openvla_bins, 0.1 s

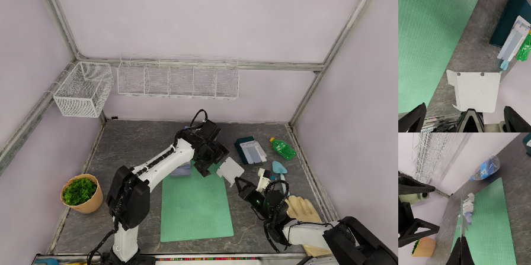R 159 195 817, -54 -55 64, 49 41 77, 1. L 74 130 818, 45 44 77, 71 -71 -1, 92. Camera 881, 6 -66 -75

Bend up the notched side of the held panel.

128 128 128 128 128 128 0 128 128 128 128 127 127 255
